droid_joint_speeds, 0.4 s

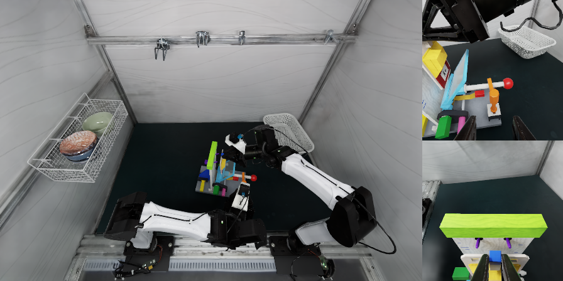R joints 28 82 65 -18 -46 -27, 292 -16 262, 18 90 -40, 98 -19 1, 12. L joints -93 93 66 -22 -66 -46, 139 -76 218, 90 -30 -31, -32 -95 0, 39. Camera -134 37 862, 65 1 -76, 0 -100 -1

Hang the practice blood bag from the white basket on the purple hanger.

[0.03, 0.04, -0.02, 0.11, 0.01, 0.05, 1.00, 0.00, 0.00, 0.00, 0.00, 0.00, 0.00, 0.59]
